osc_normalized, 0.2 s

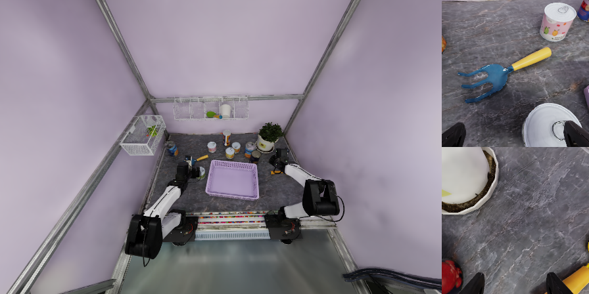R 371 -351 85, 60 -23 -77, -57 -80 -20, 59. L 319 264 112, 79 -6 -61, -9 -100 -1, 89. Camera -121 59 877, 63 -1 -77, -2 -100 -1

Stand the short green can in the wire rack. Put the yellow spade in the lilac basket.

[-0.064, -0.078, 0.025, 0.142, 0.181, -0.299, -0.31, -0.084, -0.126, 0.021, 0.003, 0.146, -0.151, -1.00]
